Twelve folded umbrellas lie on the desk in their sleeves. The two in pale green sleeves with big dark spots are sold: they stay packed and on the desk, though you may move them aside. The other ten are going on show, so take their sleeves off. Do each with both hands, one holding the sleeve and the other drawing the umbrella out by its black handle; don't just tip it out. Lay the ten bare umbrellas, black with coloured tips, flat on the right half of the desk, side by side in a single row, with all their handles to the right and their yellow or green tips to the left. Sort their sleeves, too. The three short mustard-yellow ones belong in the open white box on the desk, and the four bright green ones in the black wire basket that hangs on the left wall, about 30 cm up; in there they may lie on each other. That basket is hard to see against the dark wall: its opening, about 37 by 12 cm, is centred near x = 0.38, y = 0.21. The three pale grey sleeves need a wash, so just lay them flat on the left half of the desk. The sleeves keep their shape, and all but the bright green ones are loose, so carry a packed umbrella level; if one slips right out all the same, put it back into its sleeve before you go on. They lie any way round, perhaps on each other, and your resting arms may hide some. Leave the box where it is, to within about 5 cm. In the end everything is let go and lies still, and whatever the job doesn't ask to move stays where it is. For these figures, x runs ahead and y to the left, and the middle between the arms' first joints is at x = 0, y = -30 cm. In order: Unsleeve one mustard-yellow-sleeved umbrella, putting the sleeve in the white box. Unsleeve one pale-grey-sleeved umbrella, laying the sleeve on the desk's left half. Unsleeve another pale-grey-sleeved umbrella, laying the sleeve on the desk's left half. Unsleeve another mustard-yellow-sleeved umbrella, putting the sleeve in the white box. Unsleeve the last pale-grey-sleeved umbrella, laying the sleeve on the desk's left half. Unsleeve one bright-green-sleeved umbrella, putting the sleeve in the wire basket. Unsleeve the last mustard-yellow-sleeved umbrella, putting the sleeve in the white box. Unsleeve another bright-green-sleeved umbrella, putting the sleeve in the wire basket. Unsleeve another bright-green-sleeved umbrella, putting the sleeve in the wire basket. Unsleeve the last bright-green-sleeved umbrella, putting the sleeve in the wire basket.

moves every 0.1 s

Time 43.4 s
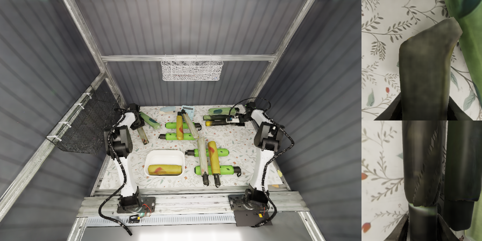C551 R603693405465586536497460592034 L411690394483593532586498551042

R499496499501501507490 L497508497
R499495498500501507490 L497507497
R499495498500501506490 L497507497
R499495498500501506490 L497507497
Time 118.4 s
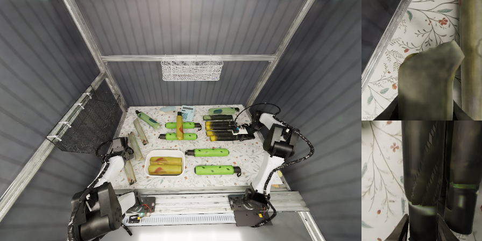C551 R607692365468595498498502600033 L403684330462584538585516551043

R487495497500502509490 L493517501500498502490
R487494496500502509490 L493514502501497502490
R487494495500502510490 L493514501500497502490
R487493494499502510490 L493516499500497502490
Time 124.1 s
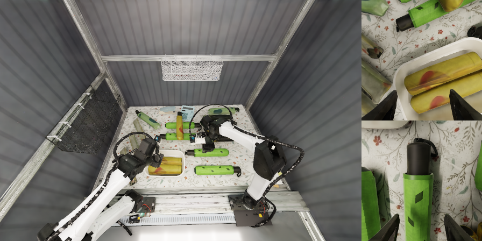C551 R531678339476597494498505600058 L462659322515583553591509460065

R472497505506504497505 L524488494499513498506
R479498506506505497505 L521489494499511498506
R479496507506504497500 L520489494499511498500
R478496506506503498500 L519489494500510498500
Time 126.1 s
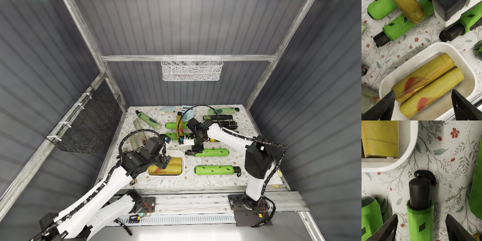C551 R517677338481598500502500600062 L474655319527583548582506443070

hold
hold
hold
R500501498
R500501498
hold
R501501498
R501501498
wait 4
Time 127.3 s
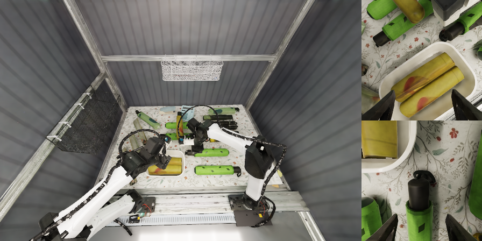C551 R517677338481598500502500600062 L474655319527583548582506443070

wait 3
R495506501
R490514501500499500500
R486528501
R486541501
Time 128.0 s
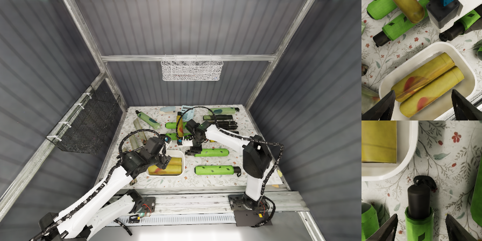C551 R515682338480598500501500600062 L474655319527583548582506443070

R490538502
R491530504
R491522506
R492516506
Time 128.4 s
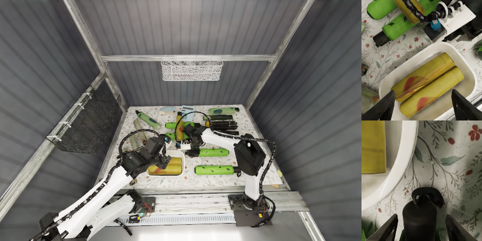C551 R513691338481598499501501600062 L474655319527583548582506443070

R494514504
R497510503501500500486
R498507502500500500486
R499505502500500500492
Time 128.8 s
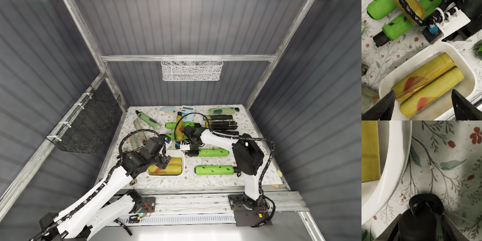C551 R512693338480598500501500600049 L474655319527583548582506443070

R500505502
R500505502
R500505502
R500504502500500499460
R500503502500500500460
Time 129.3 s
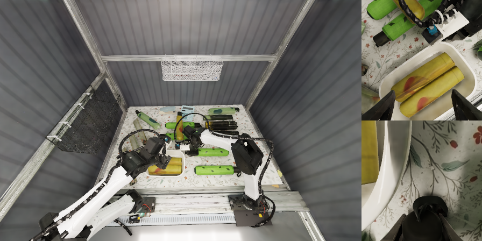C551 R511694338480598499501501600039 L474655319527583548582506443070

R500501502501500500461
R500501502501500500461
R500501502501500500461
R500491502 L501499500500501500500
R500482502 L503499499
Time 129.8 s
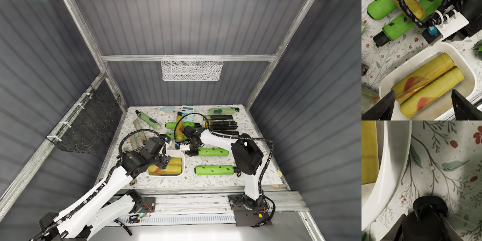C551 R511694338480598499501501600040 L474654319528583548582506443070

R500468502 L504499499500502500500
R500453503 L504499499
R501444501 L503500499499502500500
R505439498 L503499499
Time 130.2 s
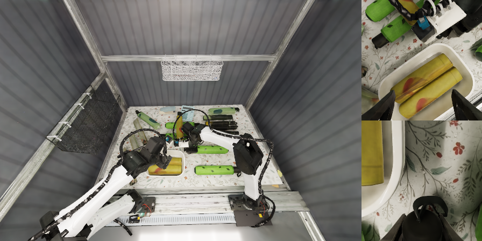C551 R509686341479598500501500600040 L475654319528583548581506442070

R508436494 L503500498
R510432492 L503500498500503500500
R510442491 L502501498
R515442489499506498490 L503500498
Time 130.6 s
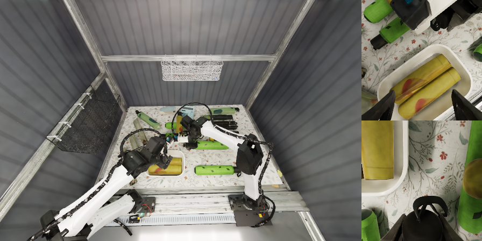C551 R508674342479598500501500600040 L476654319529583547580506441070

R520441487498512498490 L505499498500503500500
R519446488498512499490 L504499498500503500500
R521452489499517500490 L505499498500504500500
R525459489499522500490 L506499498500504500500
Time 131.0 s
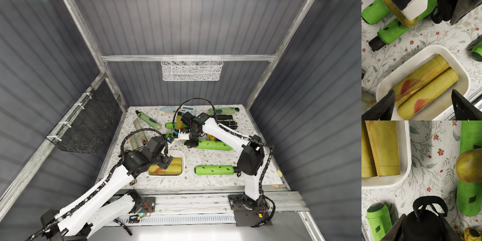C551 R510666340480598500511503599040 L477653319531583547579505439070

R527464489499527500490 L509498498500506500500
R529468490499529500490 L510497498500506500500
R531473491499531499490 L511497497500506500500
R530476493499531500490 L512497497500507500500
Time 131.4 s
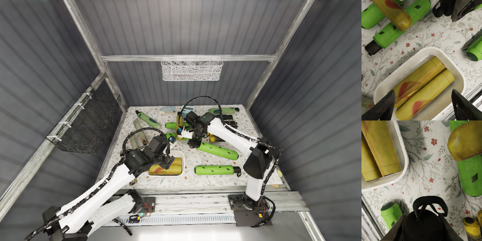C551 R514663338480598501532505595040 L480652318533583545577505436070

R529478494500532500490 L511497497499507500500
R527478496500532501490 L511497497499507500500
R526478497501532502490 L511497496499507500500
R525478496501532502490 L511498495499507500500
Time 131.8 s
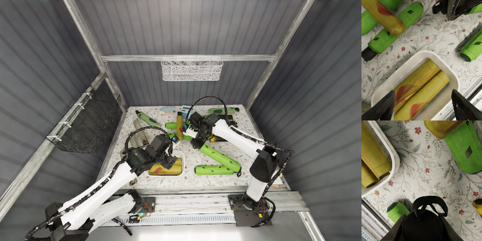C551 R520663337482598505560507580040 L484651318536583543572504431070

R525479495501532502490 L510499495499507500500
R525479495501532503490 L510499495499507500500
R525480495501532503490 L511498495499507500500
R525480496501532503490 L511498496500507500500
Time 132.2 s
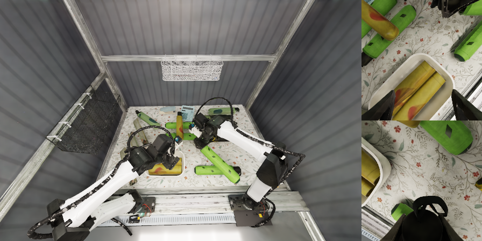C551 R526663337483598509580508560040 L487650317539583540568503427070

R524480496502532503490 L511498496500507500500
R523481495502531504490 L511498496500507500500
R524482494502531504490 L511497496499507500500
R523481495502532504490 L512497497499507500500
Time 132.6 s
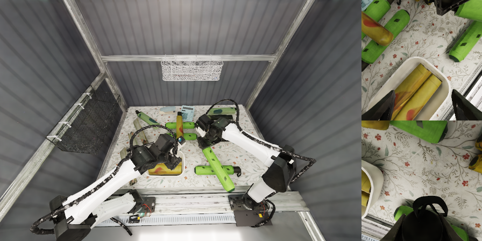C551 R531663336486598514593508535040 L491649316542583538564503423070

R523481495502532504490 L511497496499507500505
R522482495502532505490 L511499495499507500505
R523483495502532505490 L510499494499507500500
R523483495502532505490 L511499495499507501500
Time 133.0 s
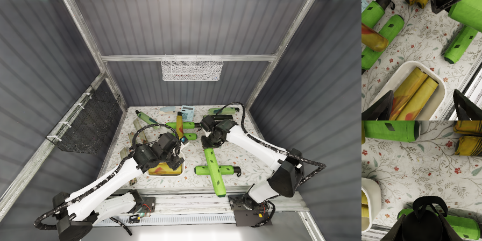C551 R536663335489598517599509507040 L494648316544583535560502420075

R522483495502531505490 L511498495499508501500
R522483495503531505490 L511498495499508501500
R521483495503531505490 L509499494499507500500
R521483495503532506490 L509500494499507501500
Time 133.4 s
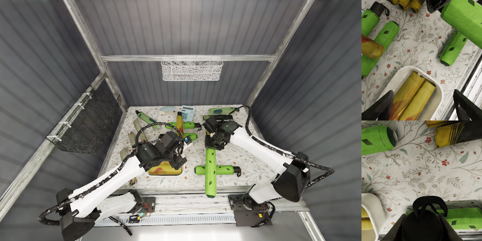C551 R542663335494598520597510480040 L498646315547582533555502416075

R521483495504532506490 L509500494498507501500
R521484494504532506490 L510499495498508501500
R521483495504532505490 L510500494498508501500
R520484496504532506490 L509501493498508501500
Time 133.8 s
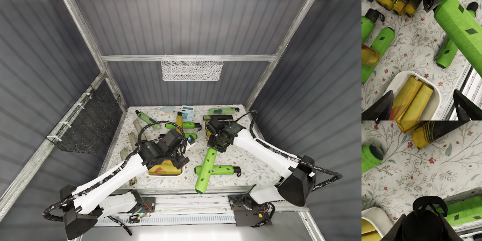C551 R547662334498597523588513454040 L502645315549582530550502413075

R521484495504532505490 L509501492498508501500
R522485494505531505490 L509501492498507501500
R521484494505531505490 L509500493498507501500
R522484494505532505490 L509500493498508502500
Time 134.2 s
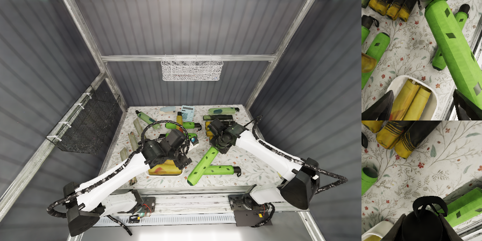C551 R551662333504597525572515432040 L505644314551581527545501411075

R521484494505530505490 L508501493498507502500
R519485494505527504490 L506502493498507502500
R517485495505524504490 L504503492498506502500
R515485495505522504490 L503503493497506502500
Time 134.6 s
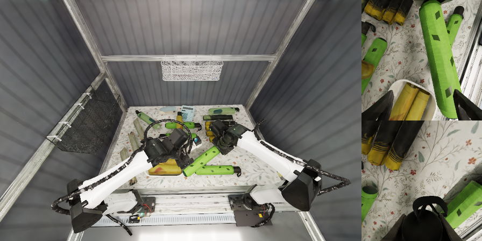C551 R555662333509596525554517417040 L508643314553581525541501409075

R515485495506521504490 L504502493497505502500
R515484495506521504490 L504502493497505502500
R513484496506518504490 L503503493498505502500
R510484497505513504490 L500505493498504502500
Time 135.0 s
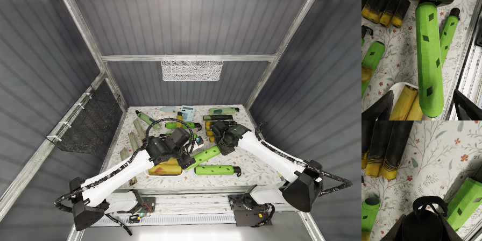C551 R558663332513596525540518410040 L510642313554581523538501408075

R508484498505508503490 L498505494498503502500
R506484497504505503490 L498505495498502502500
R505484497504504503490 L498505495498502502500
R505484498505504503490 L498505495498502502500
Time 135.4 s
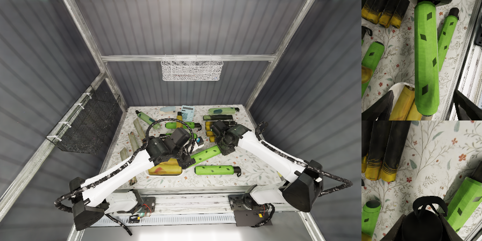C551 R559662332514596525537518409040 L510642313554581522537501407075

R505484498505504503490 L498505495498502502500
R504486499504503503490 L498504497498502502500
R502490500503502502490 L498504498
R500495501 L499503499
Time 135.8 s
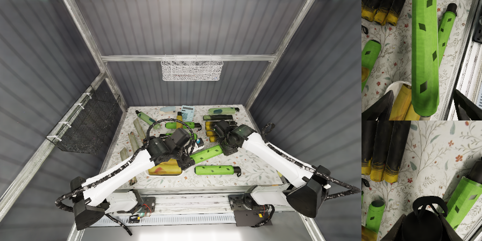C551 R561659331513595527534521408040 L509644312553583519535499406075

R498497502
R498497503
R498497503
R498498503
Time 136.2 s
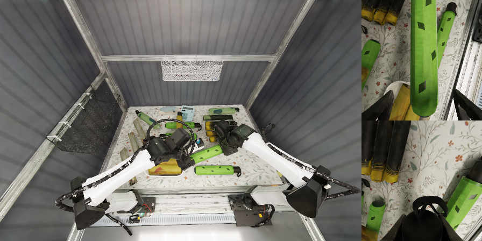C551 R561659331512595527534522408040 L509644312553583519535499406075

R498498502
R498499502
R499500502
R499500501
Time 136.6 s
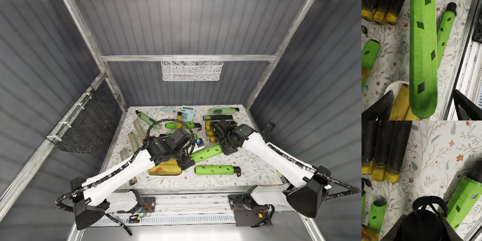C551 R560659331512595528533523409040 L509644312553583519535499406075

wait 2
L503508501501500498500
L507516503501500497500
L514528505502500496500
L520534508502500495500
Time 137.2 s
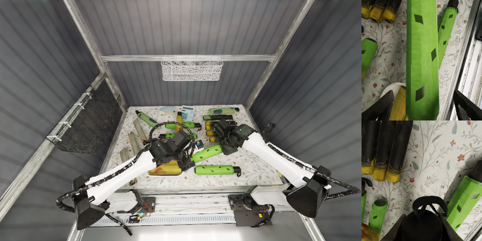C551 R560658331512595528533523409040 L510650312553583519534499406075

L521527509503500495500
L521522510502499495500
L520515510502498495500
L516511509502498496500
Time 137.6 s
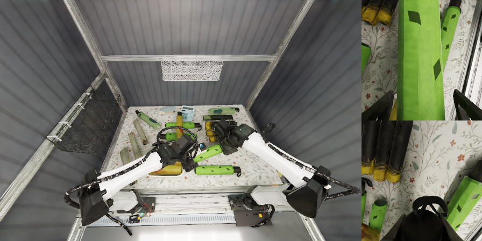C551 R560658331512595528533523409040 L516657314555581519533499406075

L512510506501498497500
L506507505501498498485
L503506503501498499485
L502505502500498500492
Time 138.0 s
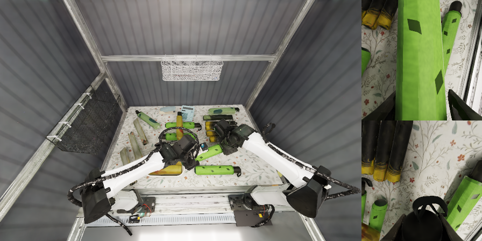C551 R560658331512595528533523409040 L518658315557580520533500406061

L501506502
L500506502
L500505502
L500504502500498500460
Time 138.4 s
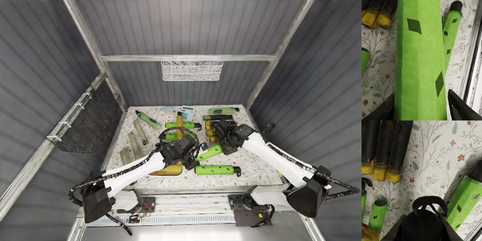C551 R560658331512595528534523409040 L518658315556580520534500406057

L499504502500498500460
L500503501500499500460
L499502500500499500460
L499501500500499500460
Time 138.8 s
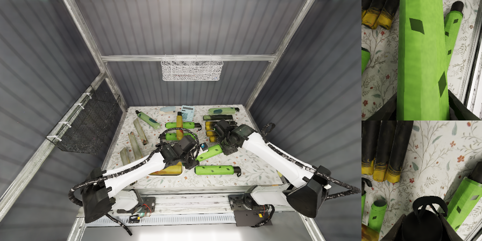C551 R560659331513595529534523409040 L518659315557580521534500406054

R506500502 L494501499
R513499505 L489501497
R526498510 L478502492
R539496514 L465501486
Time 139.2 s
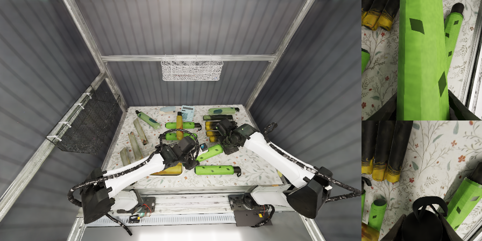C551 R562659332508596527535523409040 L518660315559577522535500406054

R540496514 L462500485499501503490
R548497516501502494490 L454502481497501504490
R553499517501503492490 L449504479496501505490
R554500517501502492490 L448506477496501505490
